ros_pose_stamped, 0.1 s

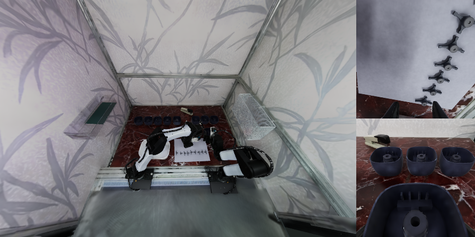R 328 -250 91, 93 6 -36, 7 -100 1, 84. L 216 -34 76, -2 10 -99, -94 -33 -2, 38. Camera -140 32 867, 63 0 -78, 3 -100 2
right_pose: {position: {x: 0.3281, y: -0.2498, z: 0.0906}, orientation: {x: -0.823, y: -0.031, z: -0.568, w: 0.016}}
right_gripper: {position: 0.0843}
left_pose: {position: {x: 0.2162, y: -0.0336, z: 0.0763}, orientation: {x: -0.816, y: 0.576, z: 0.038, w: 0.036}}
left_gripper: {position: 0.0379}

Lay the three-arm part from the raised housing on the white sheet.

right_pose: {position: {x: 0.3557, y: -0.1938, z: 0.0997}, orientation: {x: -0.806, y: -0.004, z: -0.592, w: 0.002}}
right_gripper: {position: 0.0775}
left_pose: {position: {x: 0.2587, y: 0.0284, z: 0.1093}, orientation: {x: -0.910, y: 0.414, z: -0.005, w: -0.001}}
left_gripper: {position: 0.0380}
